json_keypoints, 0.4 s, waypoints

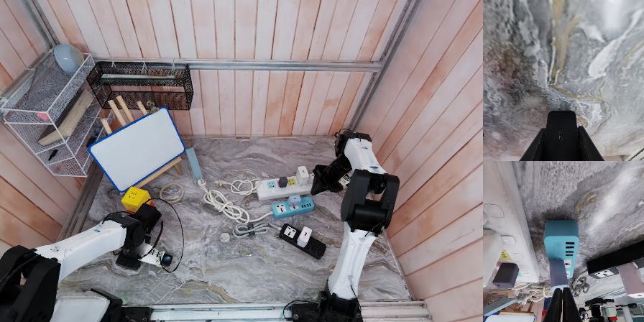R 375 -327 103, -10 41 -91, -97 -23 1, 0. L 174 285 30, 5 27 -96, -98 20 1, 28. Camera -115 -43 872, 64 -2 -77, -2 -100 1
{"right": {"points": [387.0, -375.3, 211.9, 384.6, -324.4, 102.8, 365.1, -329.0, 103.0]}, "left": {"points": [168.2, 252.3, 145.3, 150.1, 289.5, 30.1, 197.3, 279.7, 29.6]}}

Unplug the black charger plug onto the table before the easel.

{"right": {"points": [387.0, -375.3, 211.9, 384.6, -324.4, 102.8, 365.0, -329.0, 102.9]}, "left": {"points": [166.3, 248.2, 152.4, 137.8, 287.1, 37.2, 205.8, 273.7, 36.6]}}
